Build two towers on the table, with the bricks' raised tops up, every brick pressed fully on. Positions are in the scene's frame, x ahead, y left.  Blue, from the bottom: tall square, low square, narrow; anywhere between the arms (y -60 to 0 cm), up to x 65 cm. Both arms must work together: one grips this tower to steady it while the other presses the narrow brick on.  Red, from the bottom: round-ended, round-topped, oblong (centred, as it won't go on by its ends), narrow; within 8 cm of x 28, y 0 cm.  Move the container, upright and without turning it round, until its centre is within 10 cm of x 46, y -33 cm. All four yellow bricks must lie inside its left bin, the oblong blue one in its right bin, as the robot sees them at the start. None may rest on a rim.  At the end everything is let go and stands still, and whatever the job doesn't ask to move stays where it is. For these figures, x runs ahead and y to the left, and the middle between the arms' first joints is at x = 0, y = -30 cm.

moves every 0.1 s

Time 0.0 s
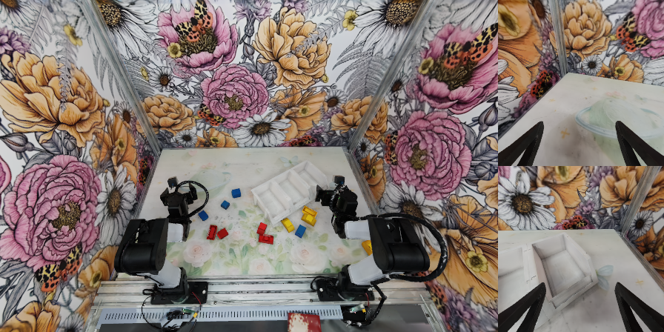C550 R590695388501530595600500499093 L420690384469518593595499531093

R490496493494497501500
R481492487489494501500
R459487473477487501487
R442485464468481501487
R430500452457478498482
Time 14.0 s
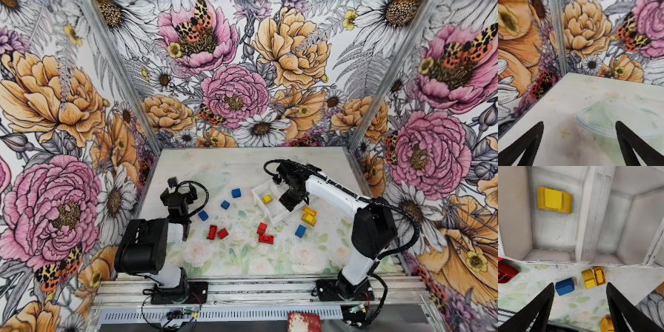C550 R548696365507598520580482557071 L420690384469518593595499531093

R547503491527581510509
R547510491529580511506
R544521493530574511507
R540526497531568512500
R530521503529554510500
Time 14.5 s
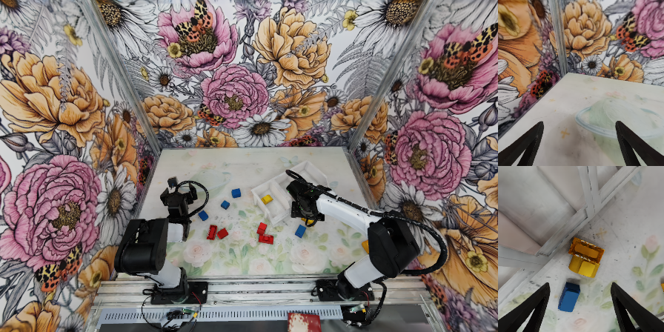C550 R565707356524593528595484473082 L420690384469518593595499531093

R522512507526542508500
R512498513522527506500
R508491513518517504500
R507489511514510501500
R507490508511507500500
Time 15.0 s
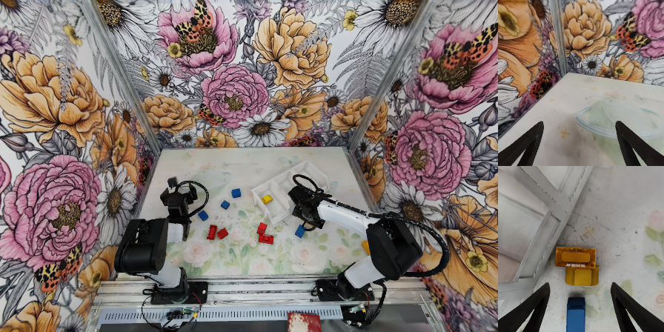C550 R567710357526590534585496448082 L420690384469518593595499531093

R508492506509505498500
R509492504508504498500
R507493504506503498500
R505495503504502499500
R502498502
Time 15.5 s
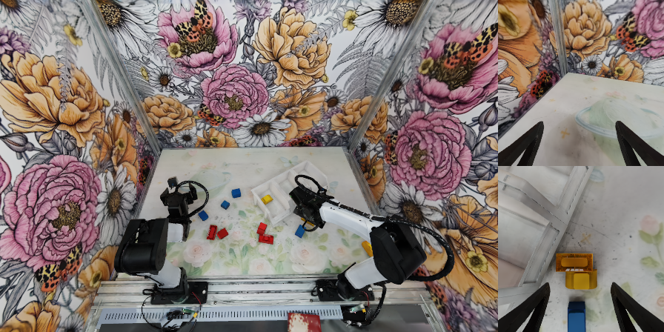C550 R568708358528588539583498444082 L420690384469518593595499531093

hold
hold
hold
hold
R500512500
R501523500499501500500
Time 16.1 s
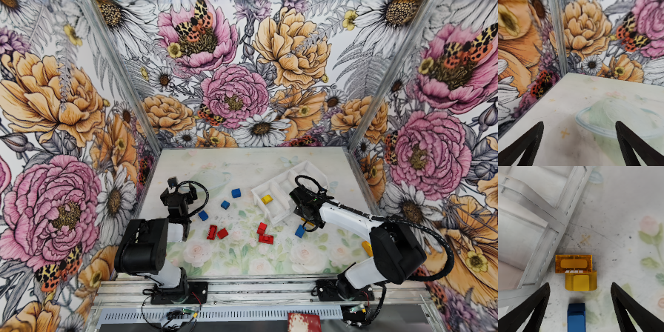C550 R569709358529587540583499444082 L420690384469518593595499531093

R501529500
R499530502
R498522503
R497515504
R498509504
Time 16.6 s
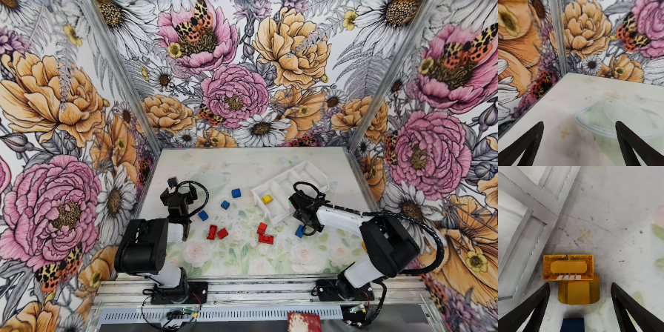C550 R569717358529587540582499443082 L420690384469518593595499531093

R498507502
R500507500
R500507499
R500507499
R501508498
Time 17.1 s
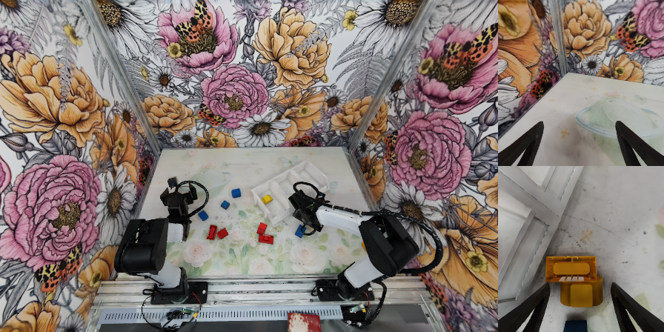C550 R569717359528587540582500443082 L420690384469518593595499531093

R500506499498500499466
R500503499499500500466
R500501500500500500482
R500501500500500500489
R500501500500500500489
R500501500500500500489
R500490500
R500479500
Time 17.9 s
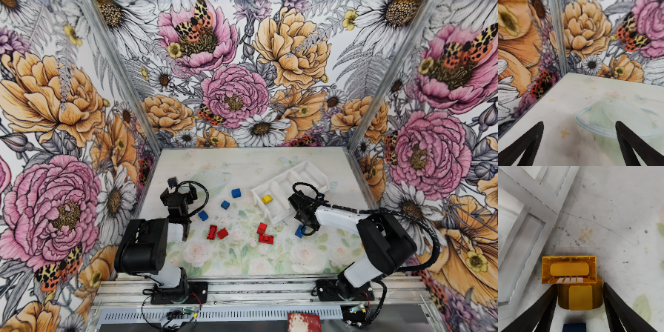C550 R569718358529587539582498443060 L420690384469518593595499531093

R496456502502500503490
R491433505505501507490
R473420513510503518490
R459422515512505526490
R442444515501508530490
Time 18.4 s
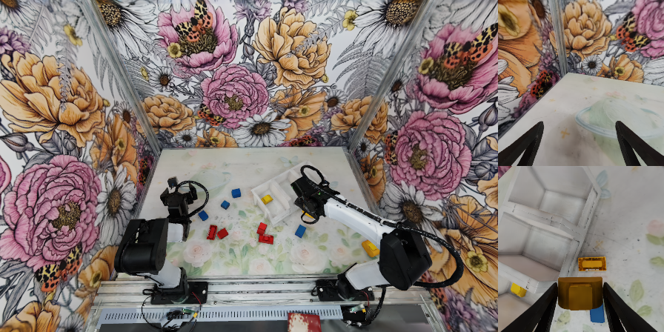C550 R564697364520586547579514441060 L420690384469518593595499531093

R430463516491509531490
R420481518478511527490
R418495515468513523490
R434507504462514513490
R451513492459513505490
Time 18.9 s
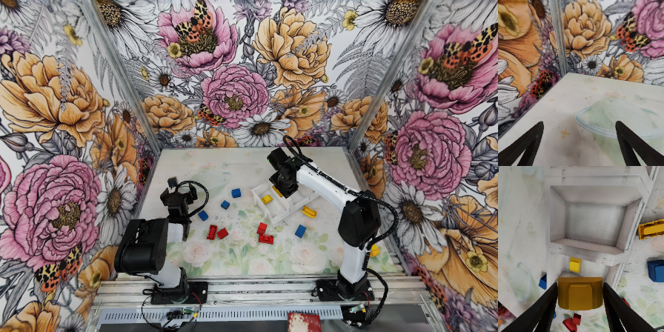C550 R532690379498597525561521424060 L420690384469518593595499531093

R475515479466509499490
R489513473473506497490
R500508470482503497490
R500502477489501499490
R498501485494500500490
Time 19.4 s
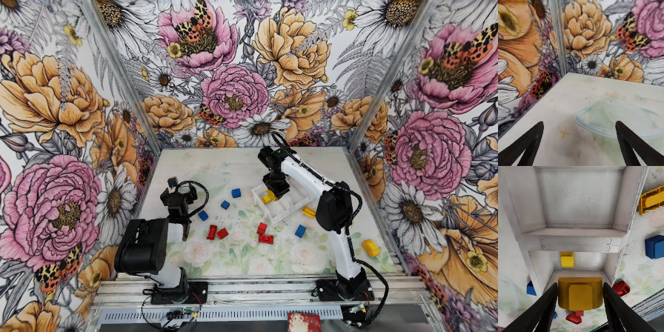C550 R528696377501600502556502417060 L420690384469518593595499531093

R497504488495500501490
R498513489495499501490
R497522490496499501490
R496530492497499501490
R494533495
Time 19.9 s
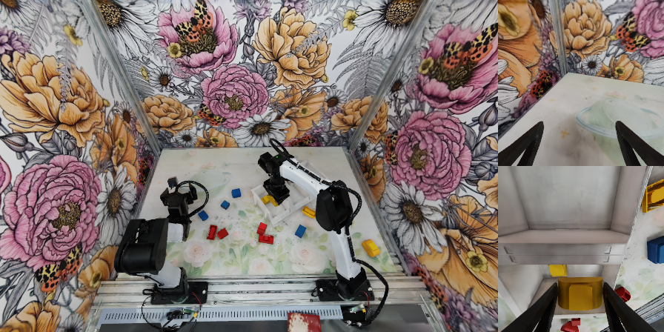C550 R529705374503600498555496417060 L420690384469518593595499531093

R492528498500499503490
R491524499501499504490
R491513499501499504490
R492506498500499503490
R493501497
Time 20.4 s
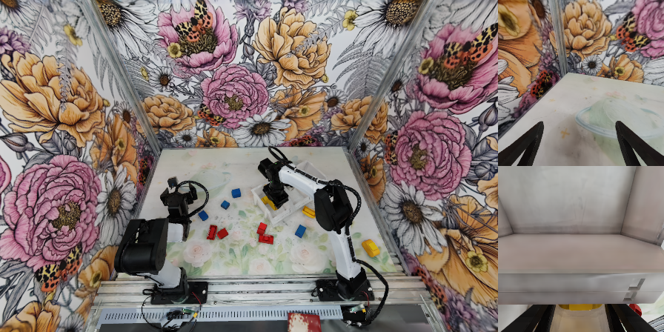C550 R529712375502600500555499417060 L420690384469518593595499531093

R494501496
R495500494
R495500493
R496500493
R497500494
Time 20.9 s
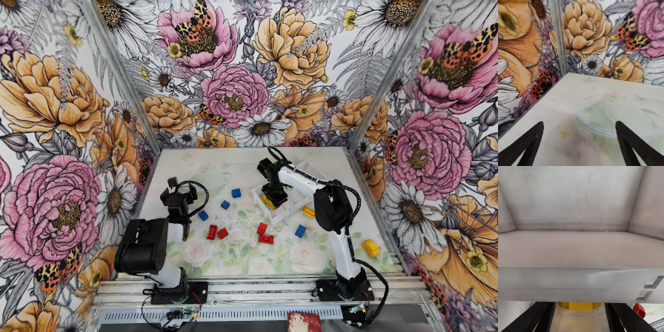C550 R527712375500600500556500417060 L420690384469518593595499531093

R499500495
R501500496
R502500497
R502500497
R502500497
R502500497
R502500498
R502500498
R502500498
R501500498
R501500498
R502500498
R501500499
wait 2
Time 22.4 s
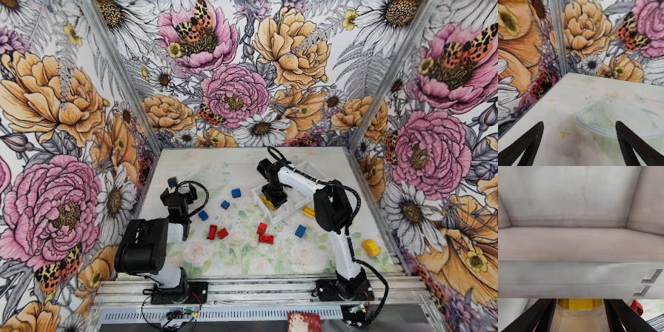C550 R527712373500600498556498417060 L420690384469518593595499531093

hold
hold
R498501505
R497501507503500501490
R497501507503500501490
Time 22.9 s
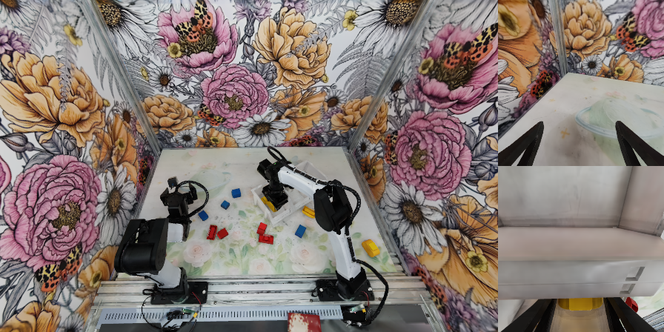C550 R528712372501600496556496417060 L420690384469518593595499531093

R497501506503500501490
R498500505
R499500504
hold
hold
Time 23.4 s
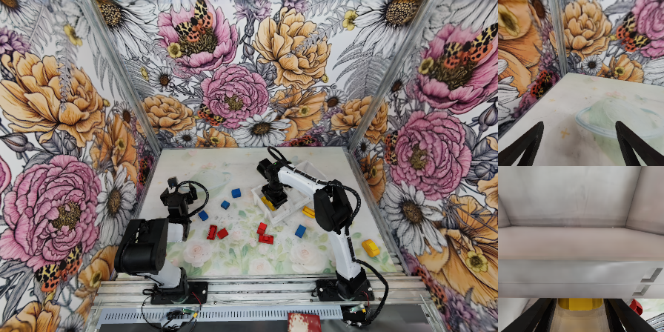C550 R527712373500600498556498417060 L420690384469518593595499531093

hold
hold
R501500500500500499517
R501500500500500500517
R500490500500500500513
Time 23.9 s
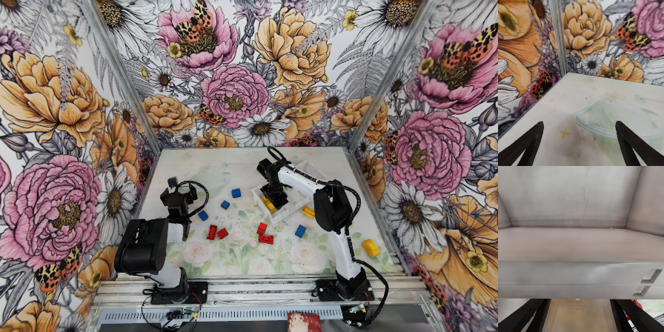C550 R527712374500600498556499417076 L420690384469518593595499531093

R500480500
R501458499
R501439499
R518439482504494497494
R536448463505488494494
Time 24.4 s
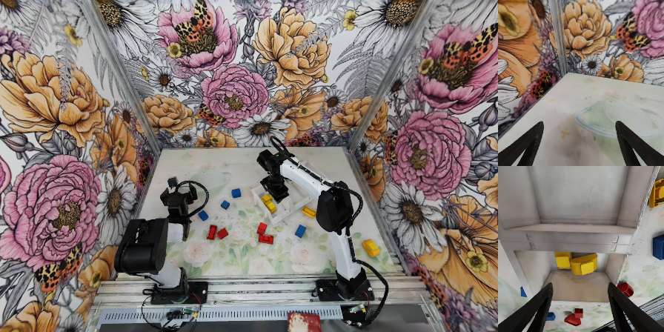C550 R528699373501600501557500418072 L420690384469518593595499531093

R554470444506482490488
R556478444510478491492
R552497452514476492489
R546511461515476493493
R533524476514480495493
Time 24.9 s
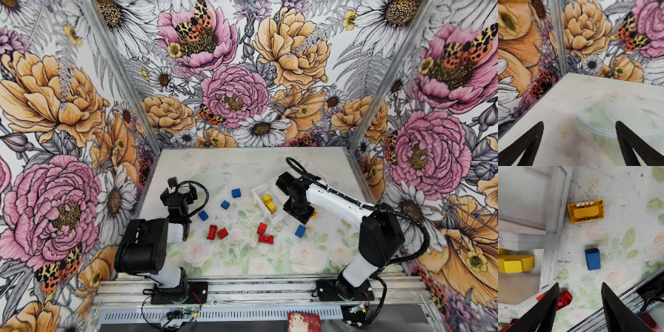C550 R550698349513599506574494433056 L420690384469518593595499531093

R522530488513484497500
R509523500512489500500
R502516506511492501500
R496502511510495503500
R495495511509496504500
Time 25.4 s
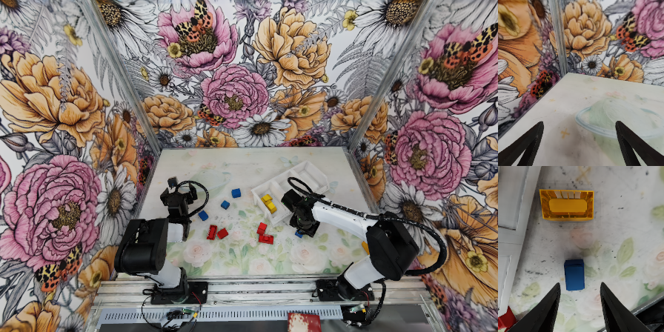C550 R558711343518597514582493443053 L420690384469518593595499531093

R495491509507497504500
R497491506506498503500
R498491504505499502500
R499492503504499502500
R499493503503499502500
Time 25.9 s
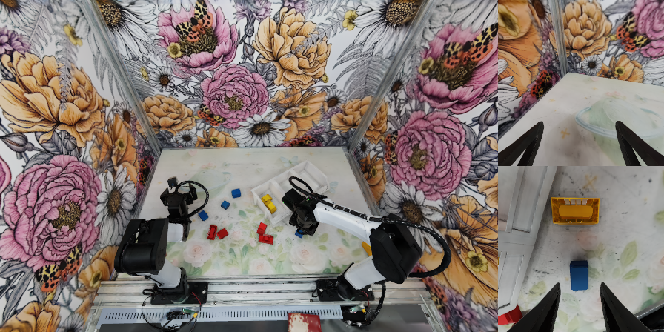C550 R557709344516597518583497444053 L420690384469518593595499531093

R499496502
hold
hold
hold
R500511500
R499523499500499500500
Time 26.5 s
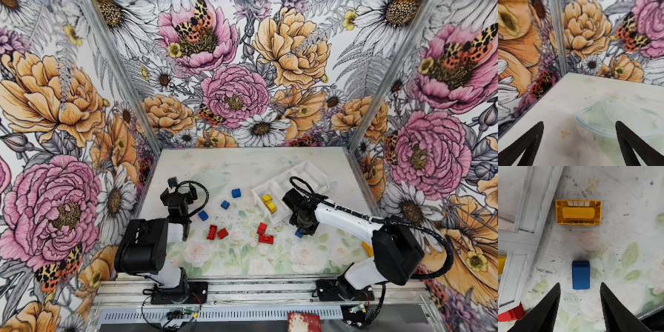C550 R557710344515597520583499445053 L420690384469518593595499531093

R500529499
R499529500
R496521503
R495515504
R496509503
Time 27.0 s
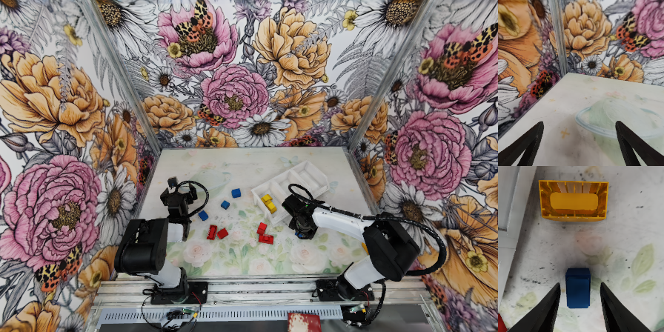C550 R558717344514597520584499445053 L420690384469518593595499531093

R497507501
R499506499
R500506498
R500506498
R500506498
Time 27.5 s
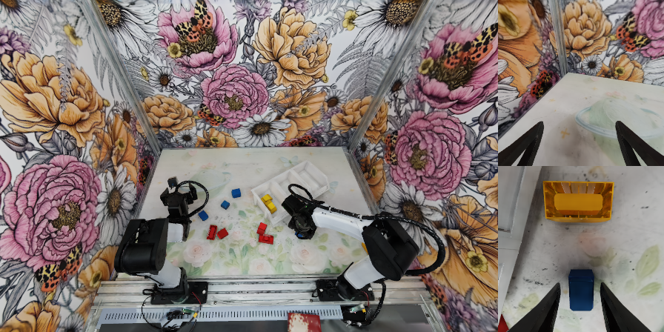C550 R557718344514597521584500445053 L420690384469518593595499531093

R500505498498500499468
R500503499499500499468
R500501499500500500483
R500500499500500500491
R500500499500500500491
R500500499500500500491
R500489499
R500477499
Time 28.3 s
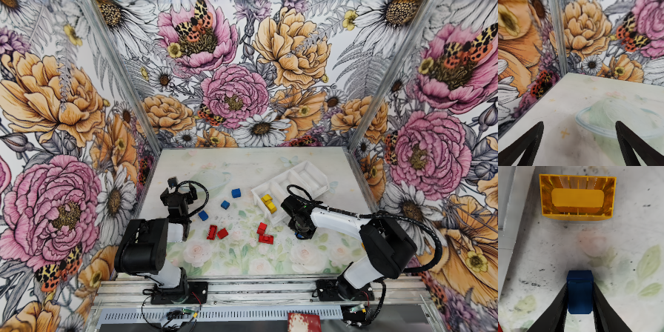C550 R557718344515597520584498446031 L420690384469518593595499531093

R502452507500502501490
R503429517501503502490
R511422538502507504490
R522429549501509504490
R532451556498511503490
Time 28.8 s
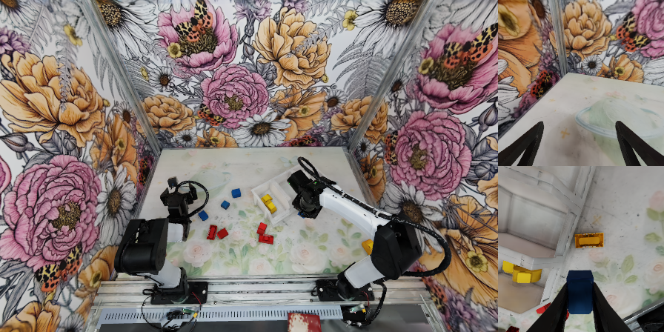C550 R560694359513596524578505438031 L420690384469518593595499531093

R533469560495510503490
R531483565495509504490
R529486570497509506490
R528489572500510507490
R527492573501510507490
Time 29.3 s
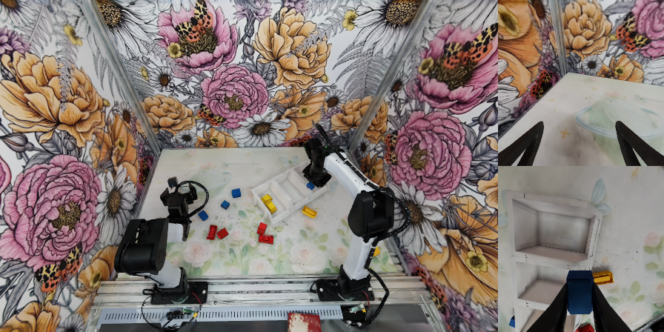C550 R574689390513597520565506424031 L420690384469518593595499531093

R524500564501510506490
R520508556501509506490
R513512533499506505490
R507512519499504504490
R502508506499502504490
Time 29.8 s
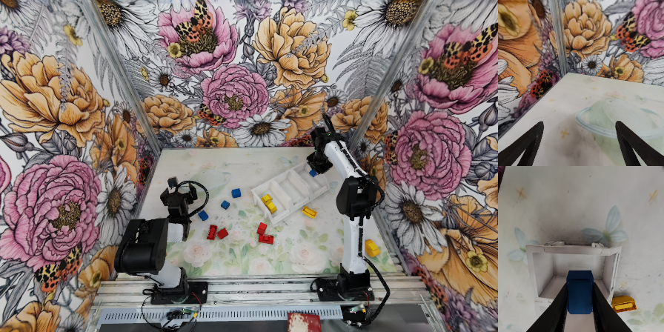C550 R581694408512597519557508419031 L420690384469518593595499531093

R500504504501501503490
R499504504502501503490
R499507504502501503490
R499516503502501503490
R499522505503501503490
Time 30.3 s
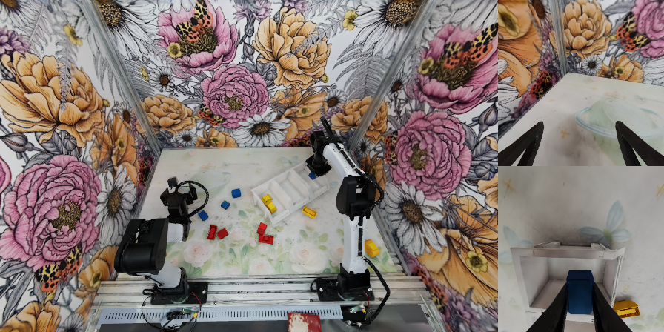C550 R581701407512598516557506418031 L420690384469518593595499531093

R499529505504501503490
R499530509506501503490
R499524512507501503490
R498516514508501503490
R498505515508501503490
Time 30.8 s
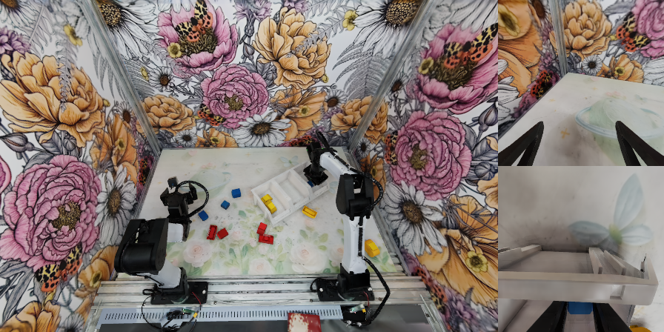C550 R581715406512598515557505418031 L420690384469518593595499531093

R499500512506501503490
R499495510505501503490
R499495507504501503490
R499495505503501503490
R499496504502501503490
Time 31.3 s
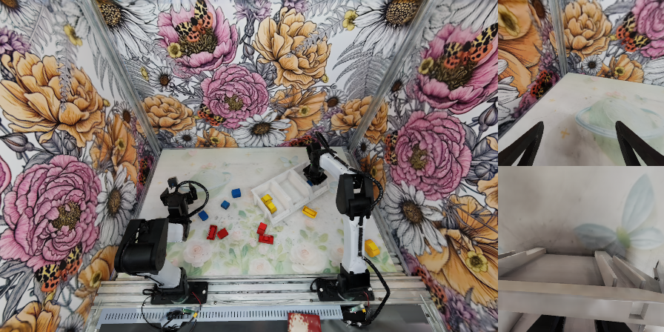C550 R581716407511598518557509419031 L420690384469518593595499531093

R499495504502501502490
R499495503
R500495503
R501495503
R501495502
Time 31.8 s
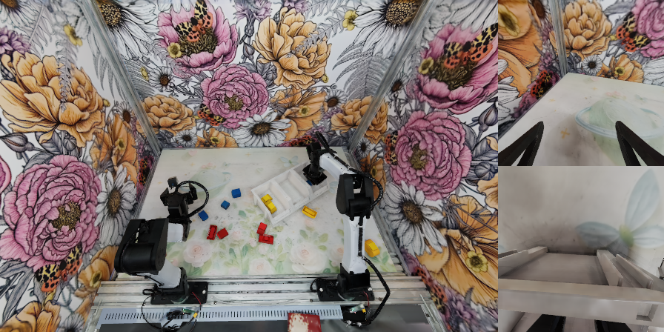C550 R580716408510598519557510418031 L420690384469518593595499531093

R501495502
R501495502
R501495502
R501496502
R500496502
R500496502
R500496502
R500496502
R500497501
R500497500
hold
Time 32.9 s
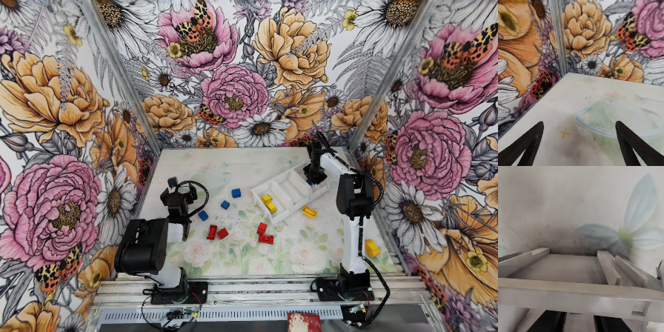C550 R581715408510598520557511418031 L420690384469518593595499531093

hold
hold
hold
hold
hold
R500501499499500500514
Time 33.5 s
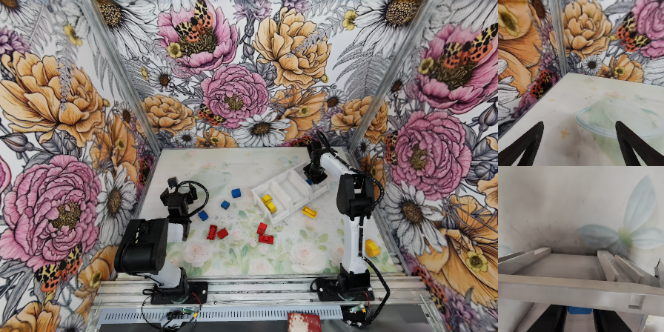C550 R581714408510597520557511418032 L420690384469518593595499531093

R500501499499500500514
R500490500499500500511
R500480499
R500458499
R500443495498499500500
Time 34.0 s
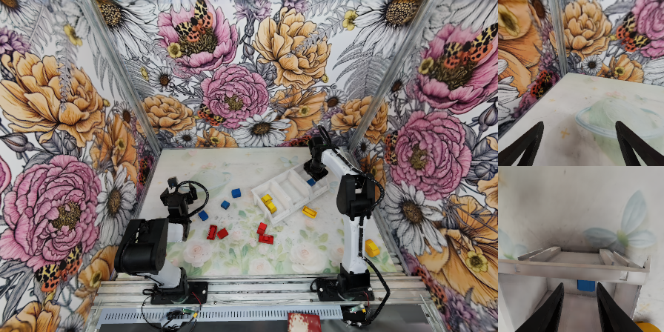C550 R580706411509597522556513419044 L420690384469518593595499531093

R497433480496483499500
R494433464492467497500
R490455445488449495500
R486472440488436495500
R484496437489428495500
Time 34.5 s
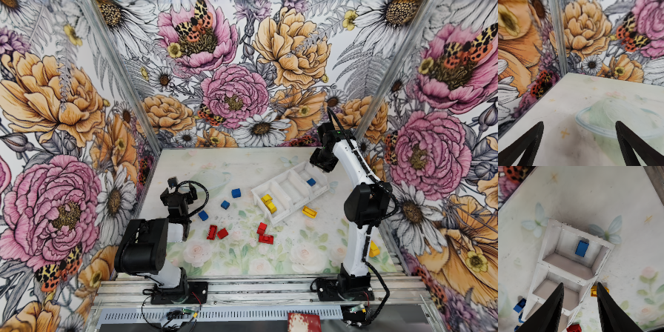C550 R579681401504597525582511444044 L420690384469518593595499531093

R482511439491424495500
R480522444495422496506
R479525451500422498506
R479539457504424500505
R478551461507426501500
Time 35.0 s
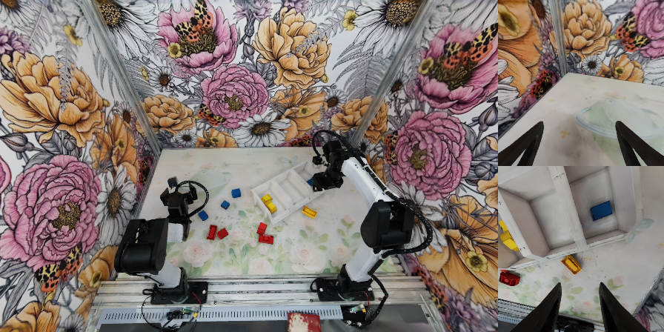C550 R575688374491599514594504535051 L420690384469518593595499531093

R479561471507438502500
R480562482508448503500
R483548495508462504500
R485535500508472504500
R487518504507482504500
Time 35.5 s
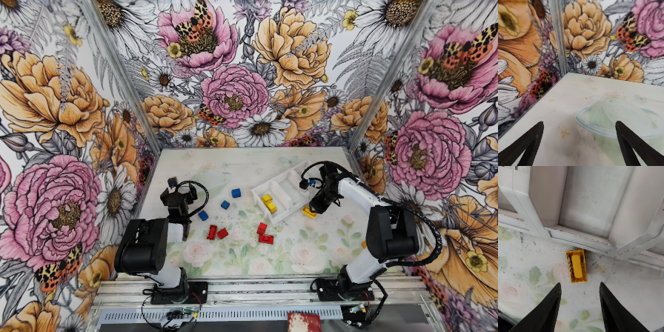C550 R572706365484598512565501576051 L420690384469518593595499531093

R489511502504488504500
R490507499501493504500
R491507496499495503500
R492508494498496503500
R492508493497496503500
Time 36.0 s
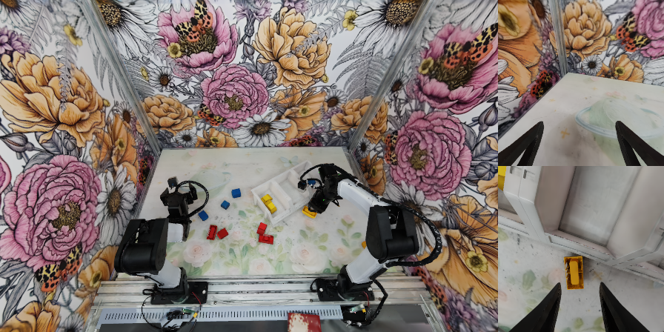C550 R571707367482597516560499580051 L420690384469518593595499531093

R494507493497497503500
R496505495498498502500
R498505497
R499504498
R500502499
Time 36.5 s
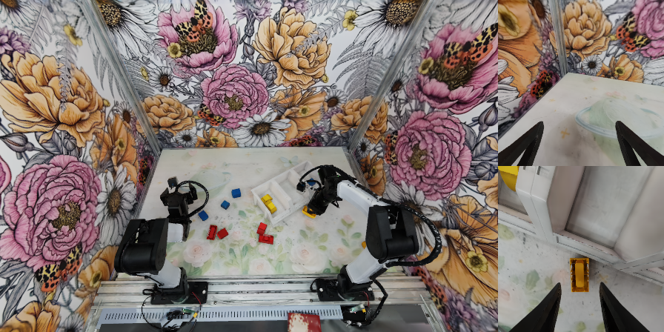C550 R570708366479597514558501581051 L420690384469518593595499531093

hold
R501502500
hold
hold
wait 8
R498511500500499500500
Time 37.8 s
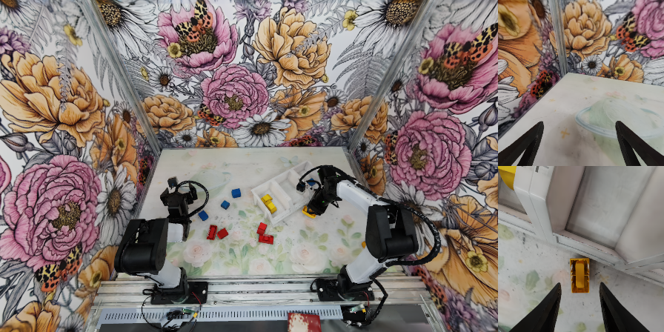C550 R570709366479597513558501581051 L420690384469518593595499531093

R497521500500498500500
R497527500
R497526501
R497516504
R497509505503499500500
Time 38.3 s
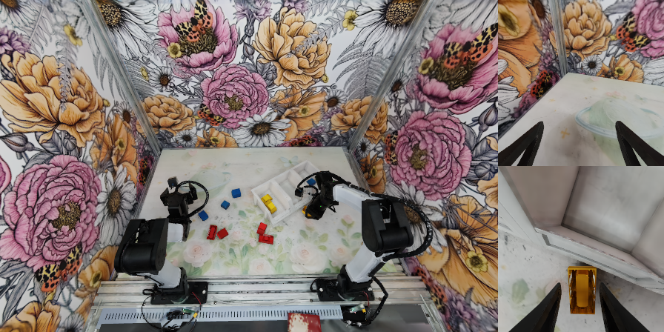C550 R569718365479597511557503582051 L420690384469518593595499531093

R498503504
R498501503
hold
hold
hold
hold
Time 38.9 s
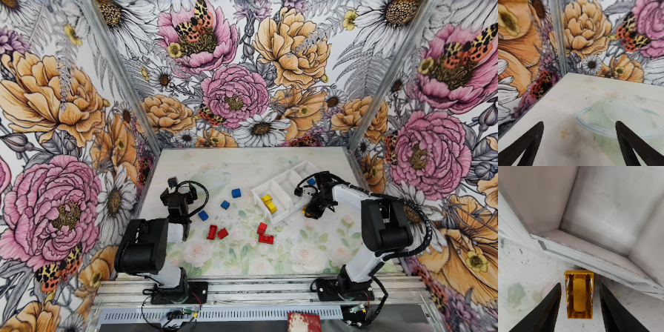C550 R569718366479597513557501582051 L420690384469518593595499531093

R499501499500500500470
R500501499500500500470
R500501499500500500483
R500501500500500500491
R500501499500500500491
R500501499500500500491
R502492497
R503483495
R502461495
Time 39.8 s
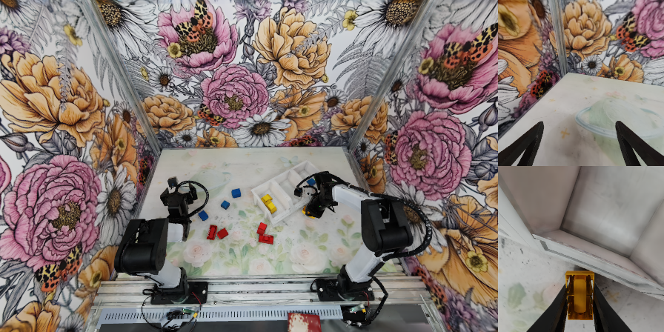C550 R569718365479597511557502582031 L420690384469518593595499531093

R500439497500498500490
R488416506503493499490
R476404512505488499490
R459415510504480497490
R449429506501474495490
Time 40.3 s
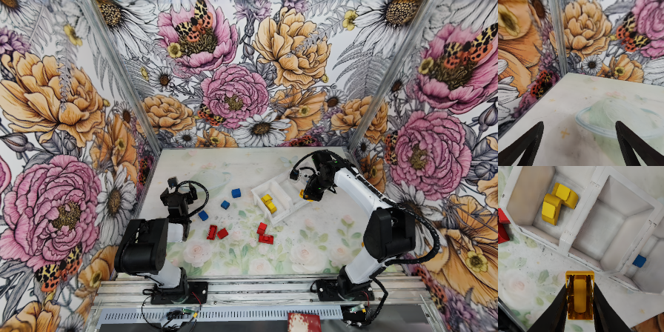C550 R561691371477596517547495588030 L420690384469518593595499531093

R439457508499468493490
R433478512499464491490
R433500513501462491490
R435511516503462492490
R451524514504469493490
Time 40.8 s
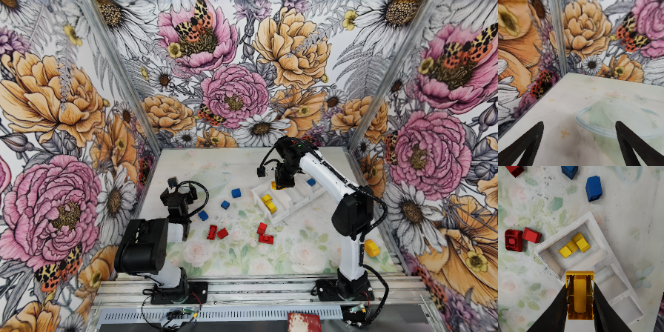C550 R530683379477597509501490600030 L420690384469518593595499531093

R465532513504476495490
R484527508503485497490
R492517509504492499490
R498511507504496500490
R500508506503498500490
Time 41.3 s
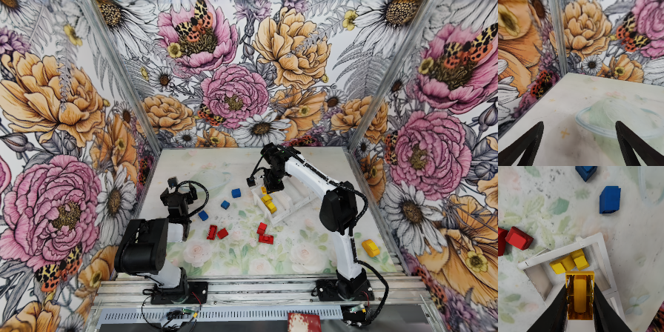C550 R520695380479598506478489597030 L420690384469518593595499531093

R501507506
R501505506
R501516505
R502527504
R502529504
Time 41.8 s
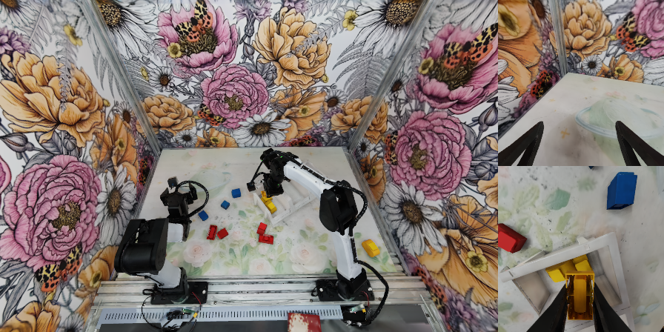C550 R521704380480598505477491597030 L420690384469518593595499531093

R501524507503501501490
R499511510504501502490
R498502510504501501490
R499497508503501501490
R501497506
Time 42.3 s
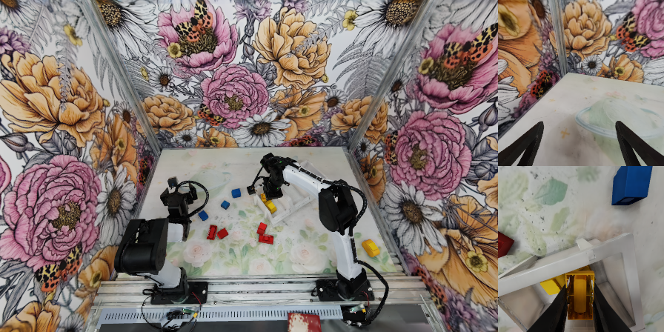C550 R520709381479598507477488597030 L420690384469518593595499531093

R502497505
R502498504
R501498503
R500498503
R500498502
R500498502
R499498502
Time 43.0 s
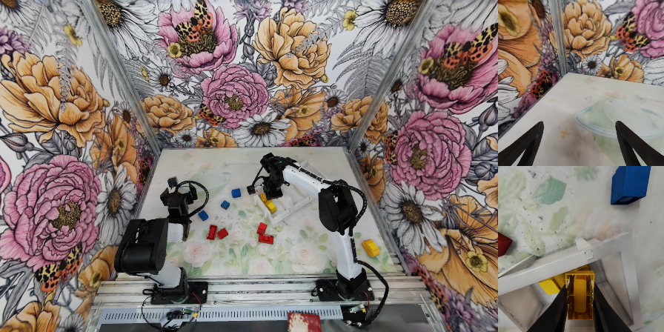C550 R520709381479598508477488597030 L420690384469518593595499531093

R499498501
hold
hold
hold
R501500499500500500515
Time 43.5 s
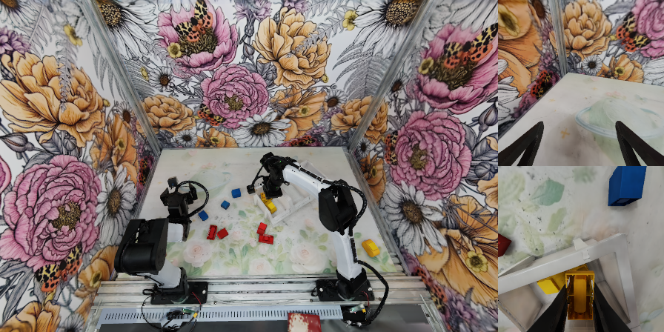C550 R520708382479597508478487597032 L420690384469518593595499531093

R501500499500500500515
R500489499500500500511
R500478499
R509458495500503499500
R518443491499507499500
